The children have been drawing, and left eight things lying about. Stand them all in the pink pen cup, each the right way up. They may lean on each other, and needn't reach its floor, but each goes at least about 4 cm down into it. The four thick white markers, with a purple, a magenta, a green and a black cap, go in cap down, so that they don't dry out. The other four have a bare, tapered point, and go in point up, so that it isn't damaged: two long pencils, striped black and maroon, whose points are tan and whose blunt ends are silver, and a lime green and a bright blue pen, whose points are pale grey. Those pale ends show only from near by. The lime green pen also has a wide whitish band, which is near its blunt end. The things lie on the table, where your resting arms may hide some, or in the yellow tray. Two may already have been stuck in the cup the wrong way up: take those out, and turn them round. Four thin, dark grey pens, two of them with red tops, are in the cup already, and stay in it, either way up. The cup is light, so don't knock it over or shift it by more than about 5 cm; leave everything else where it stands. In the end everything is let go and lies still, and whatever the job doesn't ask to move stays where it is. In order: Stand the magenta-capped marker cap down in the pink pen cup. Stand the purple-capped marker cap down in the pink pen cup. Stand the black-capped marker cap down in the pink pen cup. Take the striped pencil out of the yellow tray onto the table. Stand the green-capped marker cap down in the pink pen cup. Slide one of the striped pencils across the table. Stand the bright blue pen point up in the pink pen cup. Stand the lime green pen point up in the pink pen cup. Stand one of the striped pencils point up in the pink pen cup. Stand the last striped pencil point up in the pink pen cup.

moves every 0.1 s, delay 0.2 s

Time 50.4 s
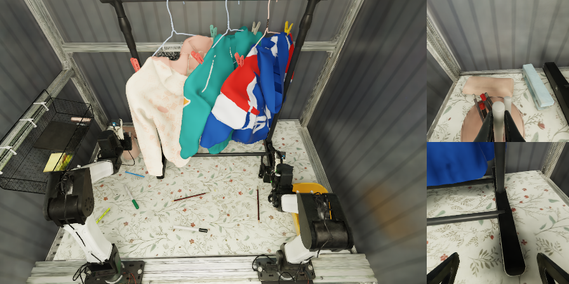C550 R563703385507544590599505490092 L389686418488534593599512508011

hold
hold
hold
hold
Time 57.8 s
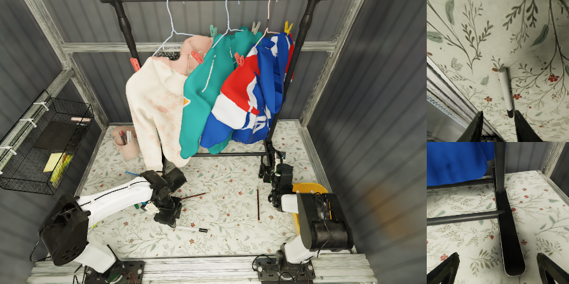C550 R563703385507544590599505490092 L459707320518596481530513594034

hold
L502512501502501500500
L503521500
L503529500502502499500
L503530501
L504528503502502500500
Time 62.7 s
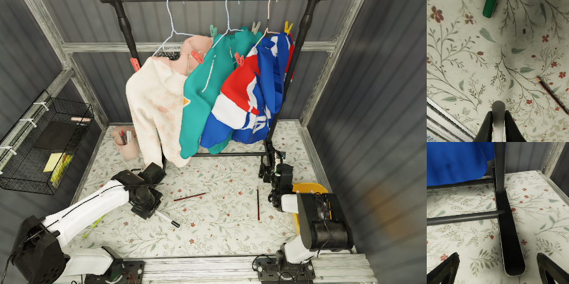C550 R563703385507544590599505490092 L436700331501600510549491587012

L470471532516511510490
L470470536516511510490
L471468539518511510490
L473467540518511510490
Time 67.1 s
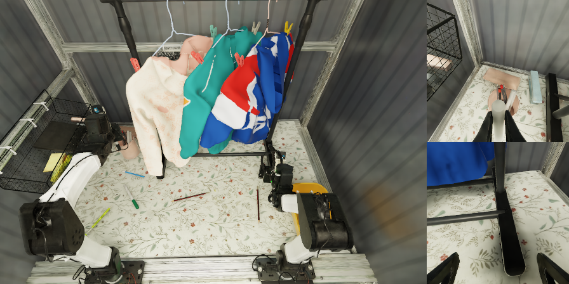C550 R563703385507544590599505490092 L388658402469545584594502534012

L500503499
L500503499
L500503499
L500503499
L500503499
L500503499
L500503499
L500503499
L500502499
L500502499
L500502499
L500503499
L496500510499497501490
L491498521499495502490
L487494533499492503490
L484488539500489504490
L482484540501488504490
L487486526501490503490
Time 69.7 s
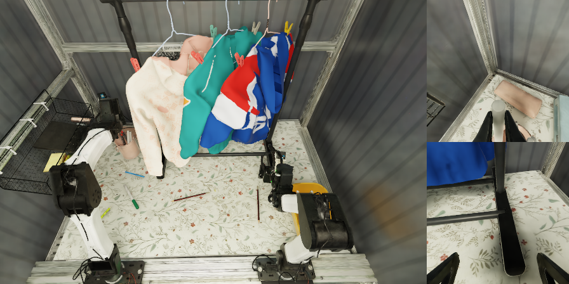C550 R563703385507544590599505490092 L377665424449546572584512553012

L502519497506499500490
L502507500508499500490
L502502501508500500490
L502501501507500500490
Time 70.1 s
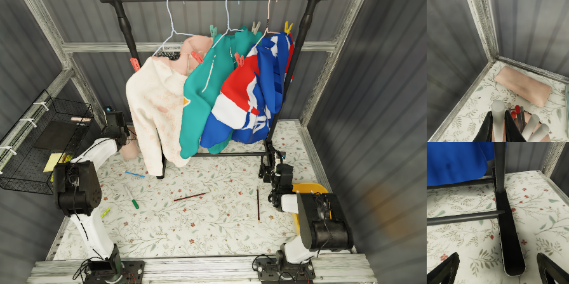C550 R563703385507544590599505490092 L377680421448549570584514553012

L503501500506500500490
L503500500506500500490
L503498501505500500490
L503498501505500500490
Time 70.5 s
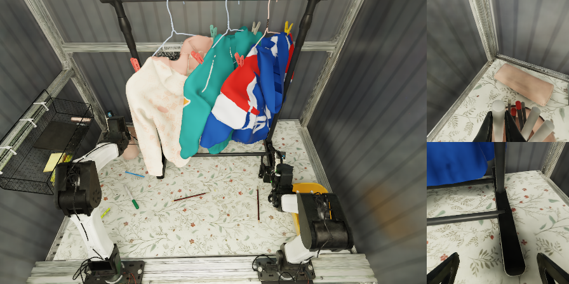C550 R563703385507544590599505490092 L377684420448547571584512553012

L503498501504500500490
L503501500503500500490
L503502500503500500490
L503500501503500500490
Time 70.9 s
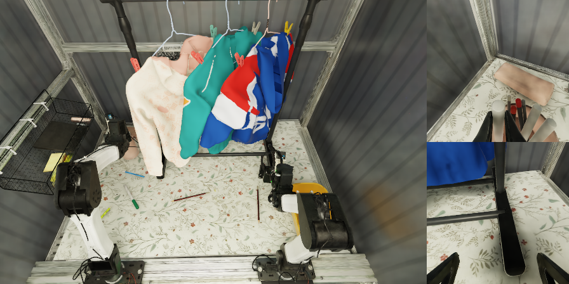C550 R563703385507544590599505490092 L377686420448546572584512553012

L503498501
L503497502
L503497501
L503497501
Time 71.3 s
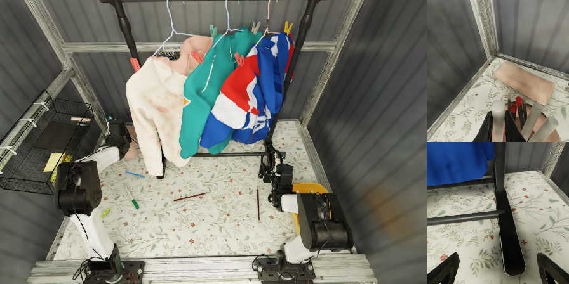C550 R563703385507544590599505490092 L377687419448546572584511553012

L503498501
L503497501
L502498501
hold
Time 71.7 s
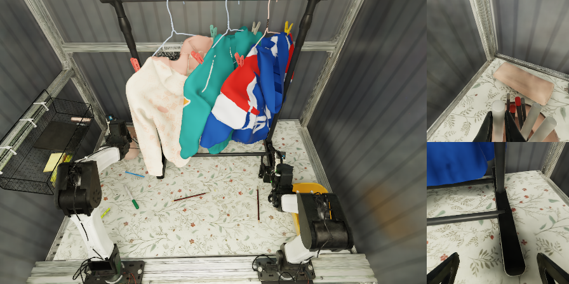C550 R563703385507544590599505490092 L378687420448545573584511553012

hold
hold
R500500500500500500460 L500499500500500500514
R500500500500500500460 L500499500500500500514
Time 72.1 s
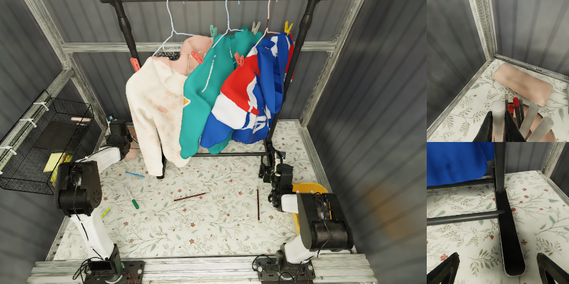C550 R563703385507544590599505490092 L378687420448544573584510554012

R500500500500500500460 L500499500500500500512
R500500500500500500477
R500500500500500500486
hold
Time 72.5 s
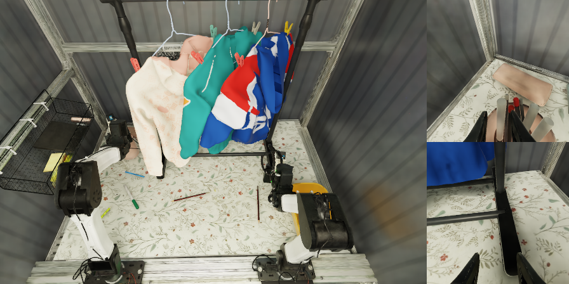C550 R563703385507544590599505490038 L378687420448544573584510554024

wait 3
R499501498499500500500 L502496498
R498502496497500500500 L504492495
R496503492494500500500 L510483485499500499510
R495503488492500501500 L515474475498500499510
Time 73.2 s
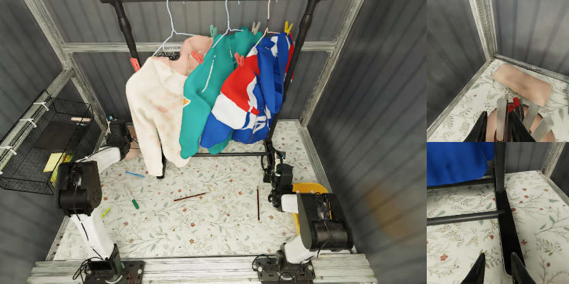C550 R563704385507544590599505490030 L378687420448544573584510554024

R494501489493500501500 L514471473498500498505
R493503486490501501500 L512479467494499495500
R492506483488501501500 L510496460488498491500
R493505485489501501500 L508510462486498491500
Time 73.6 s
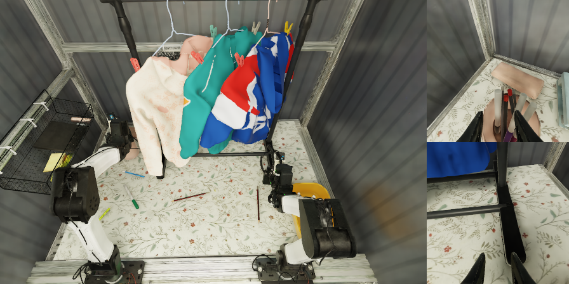C550 R562704382506549587599505491030 L383680415449545574585509553033

R493504482487502501500 L509521458482498488500
R492506478485502501500 L511527456480498485500
R493505482487502500500 L509523465483499488500
R493506479486502500500 L510523463483499487500
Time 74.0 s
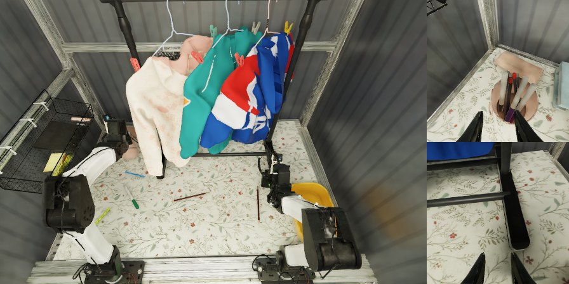C550 R559705377505558581599505491030 L385680405451556567584507554033

R493508475483502500500 L510524461482499485500
R490507469481502501500 L511526456480498483500
R489505465480502501500 L512526453479497481500
R490506462478502500500 L511526452478496481500
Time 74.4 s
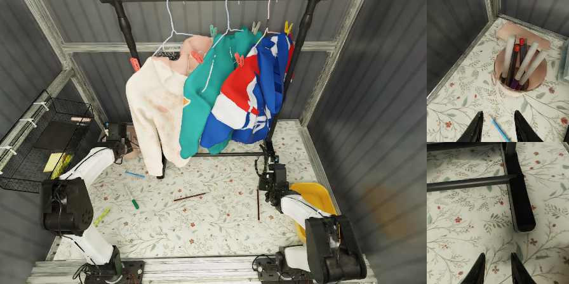C550 R555707371504568573600504491030 L388687396458572556584506554033

R490508458476502500500 L510526452478496481500
R491508456476502499500 L510524452478496481500
R492507455476502499500 L511523453478496481500
R497505465482502499500 L508516464483497485500
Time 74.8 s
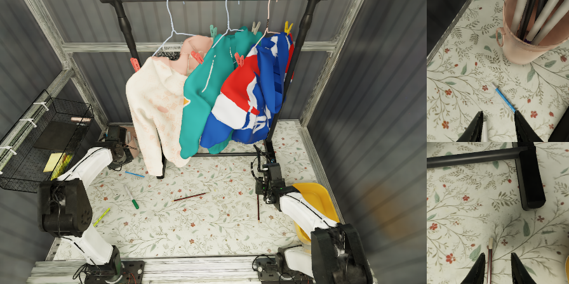C550 R550707362502580560600504492030 L391696384470587539583504556033

R498503467483503499500 L508515466484497486500
R497502469484503499500 L508515468484497487500
R494499471485502499500 L507516468484497487500
R497499477489502499500 L505513474486497490500
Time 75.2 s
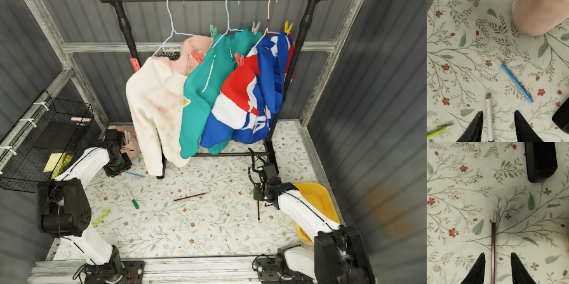C550 R548709353502589545600502491030 L393700375481595525581501558033

R498500479489502499500 L505513476487497491500
R499501480490501499500 L505513478488498492500
R498499482491501500500 L504511479488498492500
R497499483491501500500 L503511479489498492500
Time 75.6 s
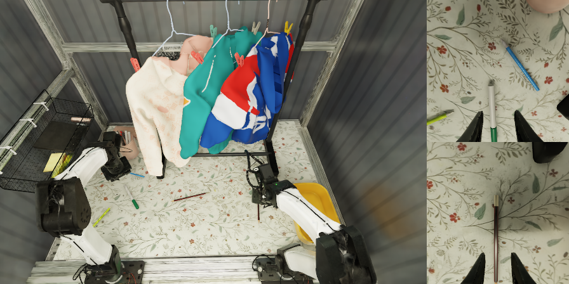C550 R546708348503593536599501490030 L395703370488598516580500560034

R497499484491501500500 L503511479489498493500
R496499485492500500500 L503510480489498493500
R497500484492500500500 L504511479489498493500
R498501485492500500500 L503511480489498494500
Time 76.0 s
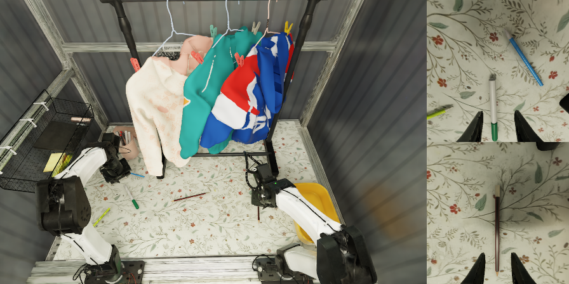C550 R545708345503595532599500490030 L395704367492599512579499561034

R499500488494501500500 L502508482490498495500
R500499491495501499500 L502507484491499496500
R500499493496501499500 L502506485492499496500
R500499494496500499500 L501505487493499497500
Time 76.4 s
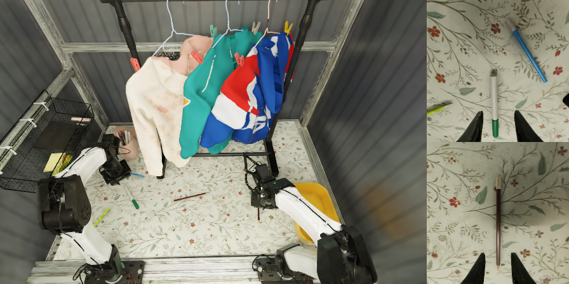C550 R544708343502596528599500490030 L396706366495600508579499561034

R500499495496500499500 L501505487493499497500
R500500495497500499500 L501504489494499497500
R500501496 L501503493496500498500
R501501497 L501500497
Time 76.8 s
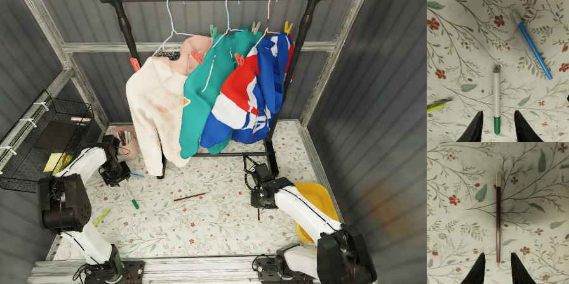C550 R544708342503597526599500490030 L396707363497600504578500562034

L500499499
hold
L499499502
L499499502
